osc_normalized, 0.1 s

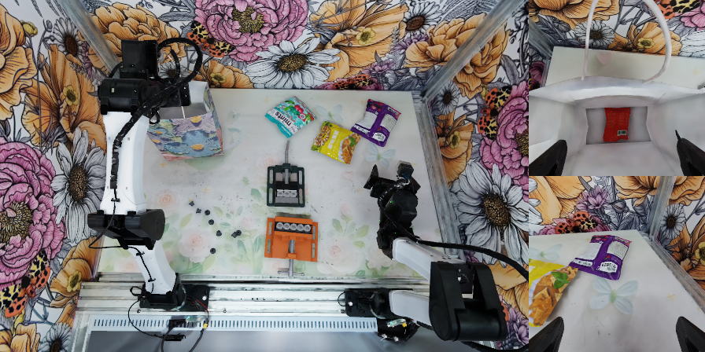R 385 -339 117, 93 -24 -27, -23 -97 6, 93. L 512 317 301, 61 6 -79, 12 -99 1, 90. Camera 58 51 912, 35 0 -94, 4 -100 1

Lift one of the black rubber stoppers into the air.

[0.000, 0.000, 0.000, 0.000, 0.000, 0.000, -1.00, -0.081, -0.029, -0.006, -0.012, 0.027, 0.001, -0.94]
